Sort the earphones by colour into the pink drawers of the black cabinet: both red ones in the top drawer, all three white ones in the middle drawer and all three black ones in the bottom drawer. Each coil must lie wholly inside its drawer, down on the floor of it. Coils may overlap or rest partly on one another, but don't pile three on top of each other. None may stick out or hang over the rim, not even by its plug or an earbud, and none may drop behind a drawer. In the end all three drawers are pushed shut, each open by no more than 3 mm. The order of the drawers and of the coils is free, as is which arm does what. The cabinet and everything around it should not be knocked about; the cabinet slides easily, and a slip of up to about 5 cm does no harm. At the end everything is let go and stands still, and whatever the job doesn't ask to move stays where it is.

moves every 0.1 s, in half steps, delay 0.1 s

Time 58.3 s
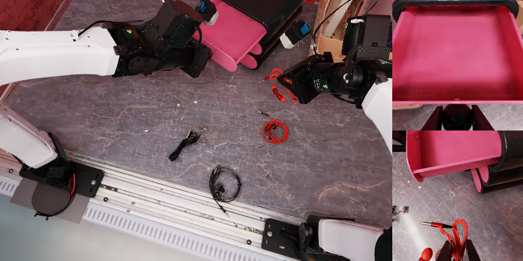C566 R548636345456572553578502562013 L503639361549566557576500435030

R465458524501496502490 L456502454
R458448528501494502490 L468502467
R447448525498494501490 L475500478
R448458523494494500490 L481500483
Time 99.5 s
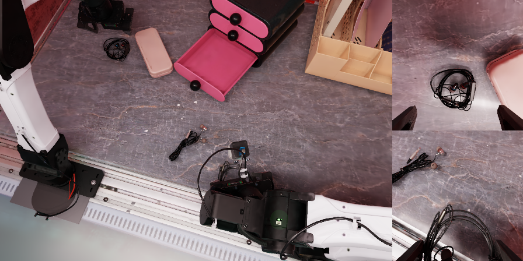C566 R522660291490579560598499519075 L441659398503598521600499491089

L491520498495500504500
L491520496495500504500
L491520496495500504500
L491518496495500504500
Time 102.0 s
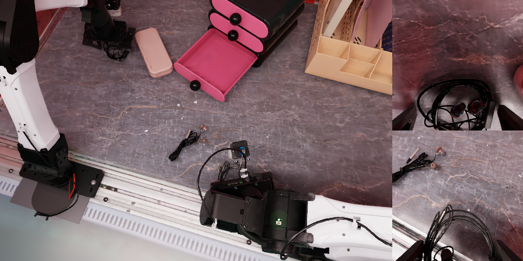C566 R522660291490579560598499519075 L439675396503598519599499488081

L501524504500498500480
L501524504500498500480
L501522504500500500480
L501520504
L501492504
L501464504
L500426500
L500388500
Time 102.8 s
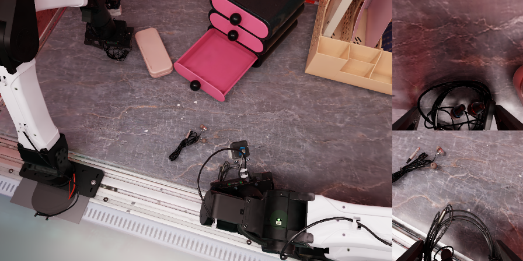C566 R522660291490579560598499519075 L439673396502599517599500488080

L515368494
L529356486504504501490
L548378472504506501490
L564404461500506500490
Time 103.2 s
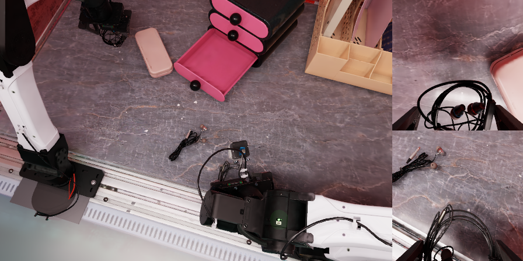C566 R522660291490579560598499519075 L442657398503598520599500487080

L572432453498506501490
L571442457
L573448463502502499490
L574450467
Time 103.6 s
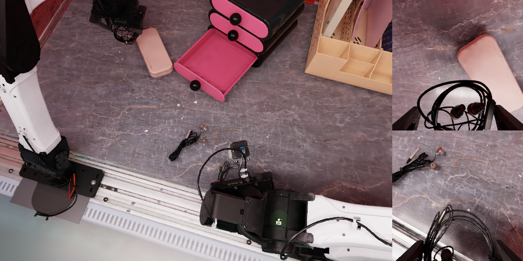C566 R522660291490579560598499519075 L455651391503599516598500480080

L577454470506500498490
L577462470506500498490
L579470470504500499490
L577478472502500501490
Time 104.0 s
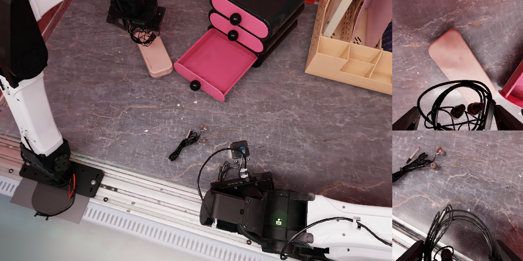C566 R522660291490579560598499519075 L468647386505598518597499476080

L578486474502500501490
L577492472501500502490
L577496470501500502490
L580496474
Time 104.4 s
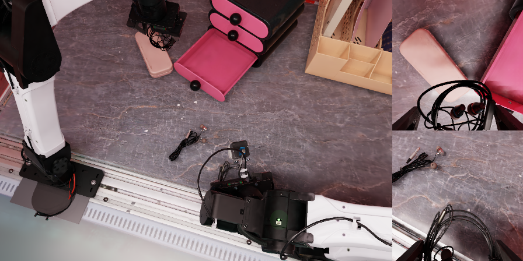C566 R522660291490579560598499519075 L481646382505598518596500472080

L580498474502500501490
L578498474502500501490
L576502475502500501490
L576502475502500499490
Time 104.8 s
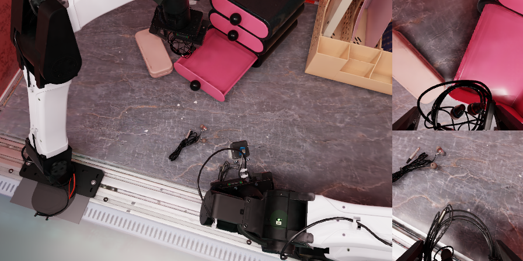C566 R522660291490579560598499519075 L494648378506598518595500469080

L551500484
L546500485502498501490
L540500487
L544500488502498501490
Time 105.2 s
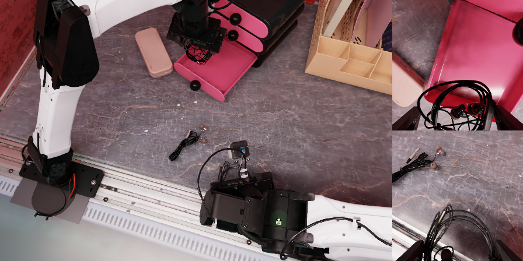C566 R522660291490579560598499519075 L503650375506598518595500468080

L534500487
L520508490
L508510498
L504514501
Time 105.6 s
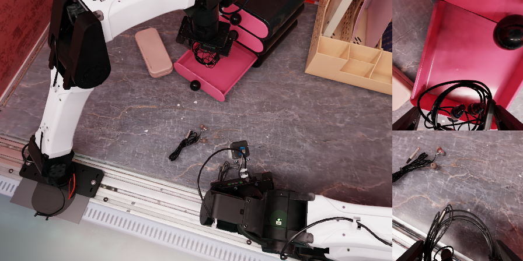C566 R522660291490579560598499519075 L507651374506598517594500467080

L504520501
L504524501
L505522503
L507520504
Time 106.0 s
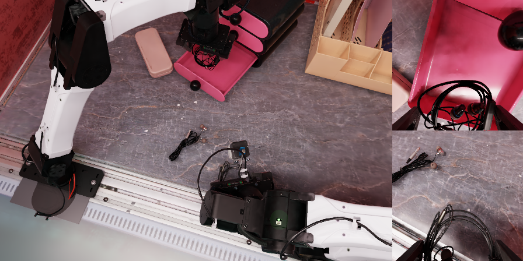C566 R522660291490579560598499519075 L507654374506598517594500467080

L505516505
L505512503
L502508501
L502504499
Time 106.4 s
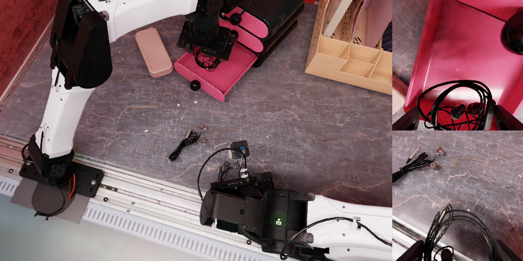C566 R522660291490579560598499519075 L507656374506598517594500467080

hold
hold
hold
hold
hold
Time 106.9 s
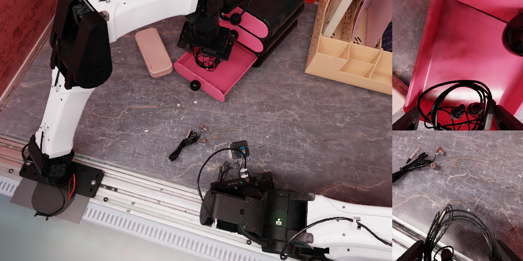C566 R522660291490579560598499519075 L507656375505598518595501468080

hold
L503502497
hold
hold
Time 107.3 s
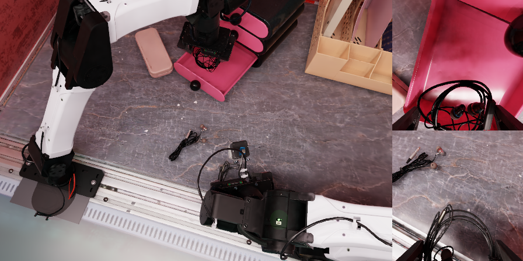C566 R522660291490579560598499519075 L507656374505598518595501468080

hold
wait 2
L498512499500510500490
L495526497500520500490
L493542496500518500490
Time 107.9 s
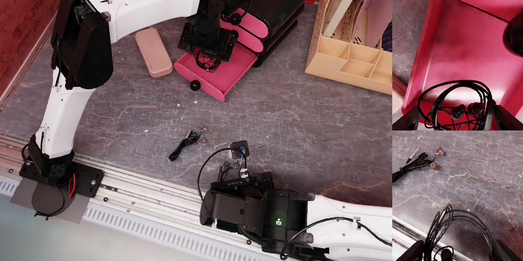C566 R522660291490579560598499519075 L507659374504598518594502466080

L498538501501514496490
L507526504504508491490
L515518508505506488490
L517510510505504488490
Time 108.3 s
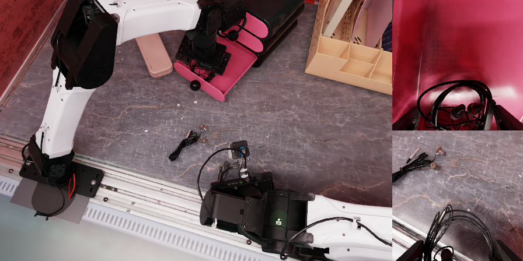C566 R522660291490579560598499519075 L505669372502599516592504462080

L518506512504504491490
L515500508502504491490
L509498504500504494490
L504500501
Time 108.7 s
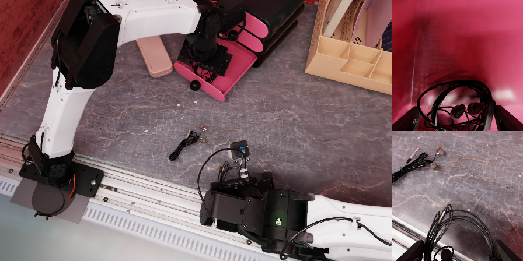C566 R522660291490579560598499519075 L507670374505598519592502462080

hold
L501500498498504499514
L501500498498504499508
L501500498498502499507
